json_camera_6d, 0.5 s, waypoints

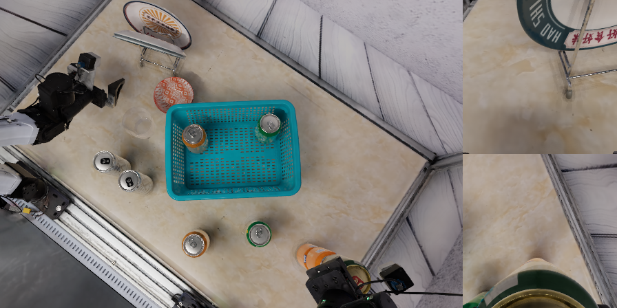R 214 228 593, 49 -15 86, 53 83 -16, 66. L -358 -229 934, 41 -67 62, 87 50 -3, 88. Camera 960, 0 -18 -98
{"right": {"position": [0.214, 0.228, 0.593], "rotation": [0.689, -0.535, -0.488, 0.530, 0.832, -0.164], "gripper": 0.066}, "left": {"position": [-0.358, -0.229, 0.934], "rotation": [0.283, -0.548, -0.787, 0.867, 0.498, -0.034], "gripper": 0.088}}

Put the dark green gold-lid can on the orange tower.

{"right": {"position": [0.213, 0.229, 0.605], "rotation": [0.691, -0.539, -0.481, 0.536, 0.829, -0.160], "gripper": 0.050}, "left": {"position": [-0.358, -0.229, 0.933], "rotation": [0.284, -0.547, -0.788, 0.866, 0.498, -0.033], "gripper": 0.088}}
